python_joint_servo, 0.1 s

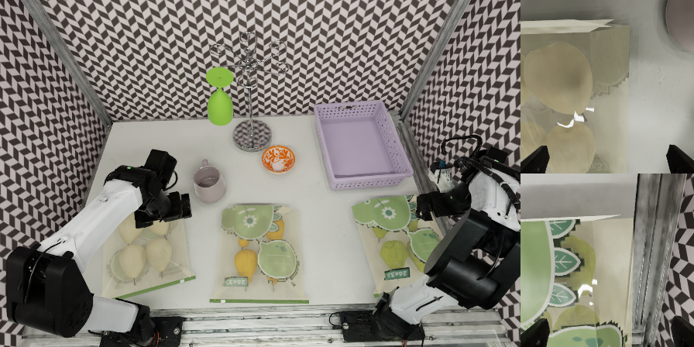R joints -38 92 71 -60 -5 -41, 260 -491 115, 16 -4 -99, 5 -100 5, 94. L joints -15 84 64 -61 -5 -27, 272 248 113, 14 5 -99, 22 -98 -2, 94. Camera -88 -14 861, 55 0 -83, -2 -100 -2
right.servo_j([-0.671, 1.611, 1.242, -1.040, -0.085, -0.720])
right.gripper.move(0.094)
left.servo_j([-0.264, 1.469, 1.112, -1.072, -0.091, -0.477])
left.gripper.move(0.094)

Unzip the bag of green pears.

right.servo_j([-0.717, 1.676, 1.282, -1.289, -0.126, -0.813])
left.servo_j([-0.290, 1.503, 1.124, -1.267, -0.140, -0.538])
